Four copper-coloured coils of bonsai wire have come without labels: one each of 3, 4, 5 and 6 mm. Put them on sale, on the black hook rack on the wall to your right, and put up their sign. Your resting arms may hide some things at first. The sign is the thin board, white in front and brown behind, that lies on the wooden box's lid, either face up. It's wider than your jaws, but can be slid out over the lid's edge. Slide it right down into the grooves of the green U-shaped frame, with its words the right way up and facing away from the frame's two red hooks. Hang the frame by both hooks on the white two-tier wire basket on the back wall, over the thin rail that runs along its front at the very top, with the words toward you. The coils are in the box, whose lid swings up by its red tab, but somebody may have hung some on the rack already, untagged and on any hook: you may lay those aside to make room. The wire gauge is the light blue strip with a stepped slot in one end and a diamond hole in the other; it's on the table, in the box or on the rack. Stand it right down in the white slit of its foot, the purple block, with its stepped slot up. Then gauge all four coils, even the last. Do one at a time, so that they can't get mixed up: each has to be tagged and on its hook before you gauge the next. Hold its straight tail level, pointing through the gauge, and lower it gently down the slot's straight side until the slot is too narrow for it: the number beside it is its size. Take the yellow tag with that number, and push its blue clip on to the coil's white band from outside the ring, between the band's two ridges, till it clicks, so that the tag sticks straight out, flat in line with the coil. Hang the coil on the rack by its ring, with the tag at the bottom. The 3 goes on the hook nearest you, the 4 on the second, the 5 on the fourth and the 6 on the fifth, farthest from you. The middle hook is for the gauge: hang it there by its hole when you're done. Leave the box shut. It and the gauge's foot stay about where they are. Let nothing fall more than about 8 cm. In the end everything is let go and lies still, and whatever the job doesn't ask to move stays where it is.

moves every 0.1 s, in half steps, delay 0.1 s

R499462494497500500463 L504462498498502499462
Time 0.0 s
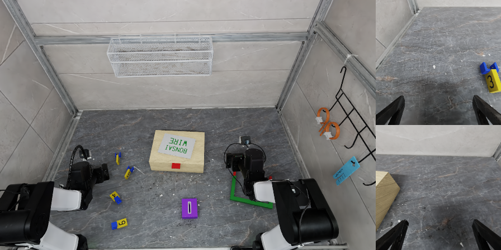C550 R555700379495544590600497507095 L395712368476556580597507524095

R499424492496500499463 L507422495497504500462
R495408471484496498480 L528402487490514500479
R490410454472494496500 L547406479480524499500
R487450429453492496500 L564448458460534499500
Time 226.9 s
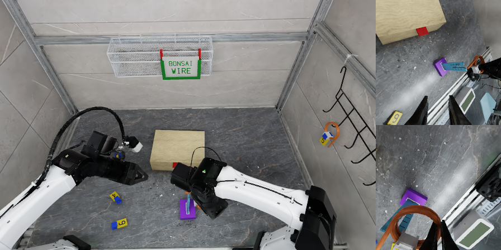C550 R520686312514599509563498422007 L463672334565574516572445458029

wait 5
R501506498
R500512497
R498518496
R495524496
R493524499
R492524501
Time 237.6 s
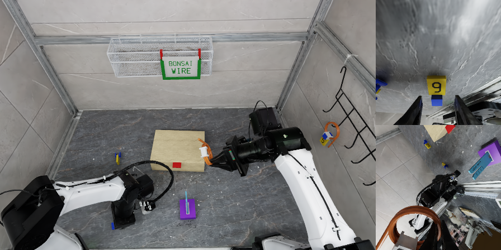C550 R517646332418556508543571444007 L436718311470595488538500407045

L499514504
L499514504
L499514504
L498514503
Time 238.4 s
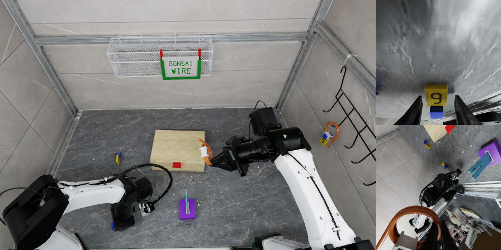C550 R517646332418557508543571444007 L435722310471595488538500408045

L501502506
L499502504
hold
hold
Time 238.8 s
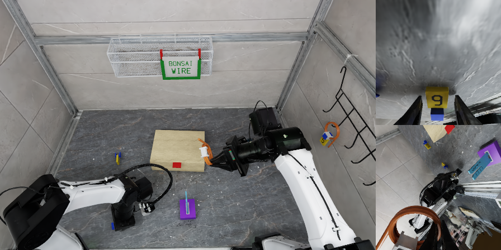C550 R517646332418557508543570443007 L435722311471595488538500408045

hold
hold
hold
L500500500500500500460
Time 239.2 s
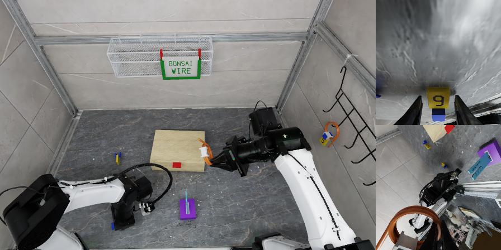C550 R517646332418557508543570443007 L435722311472595488537500407045

L500500500500500500460
L500500500500500500473
L500500500500500500474
L500500500500500500474
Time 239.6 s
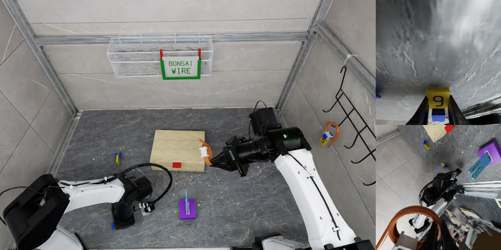C550 R517646332418557508543570443007 L435722311472595488537500407027

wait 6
L500464500
L500430500
L500396500
L502378501
L493410492
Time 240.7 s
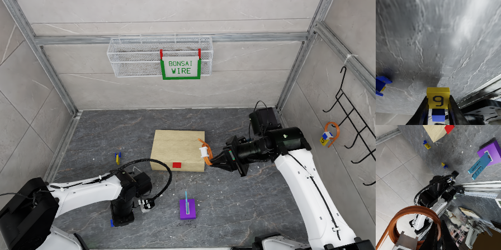C550 R517646332418557508543570443007 L437711313474596490537501407027

L487448484495500506490
L485478483492500507490
L492486491
L498488496
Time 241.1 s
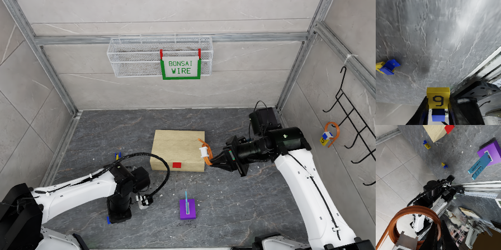C550 R517646332418557508543570443007 L435706311471595488537499407027

L500488500
L502490501
L503492502
L502496501
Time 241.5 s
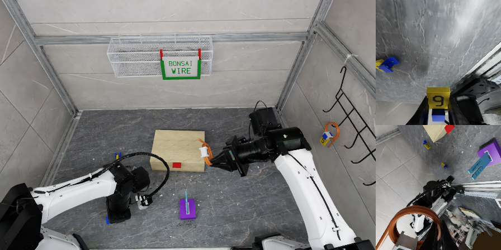C550 R517646332418557508543570443007 L435705311471595487537499407027

hold
hold
hold
hold
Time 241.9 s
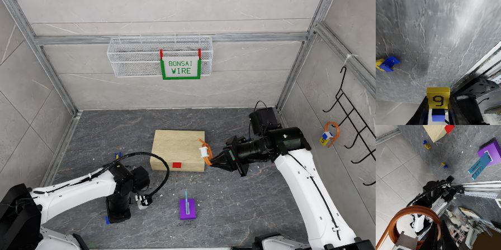C550 R517646332418557508543570443007 L435705311471595487537499407027

hold
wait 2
L519478505507502485490
L537456509514506470490
L551438513518508458490
